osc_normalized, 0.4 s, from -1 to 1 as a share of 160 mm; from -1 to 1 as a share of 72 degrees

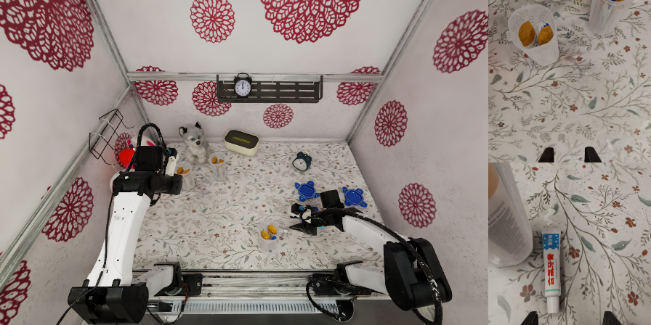R 215 -152 79, 18 73 -66, 98 -21 3, 40. L 279 297 269, 55 -6 -83, -14 -99 -1, 21. Camera -130 53 879, 64 0 -77, 0 -100 0

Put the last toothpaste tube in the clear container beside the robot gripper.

[-0.001, -0.001, -0.001, 0.000, 0.000, 0.000, 0.11, -0.103, 0.031, -0.025, 0.003, -0.013, 0.017, 0.57]
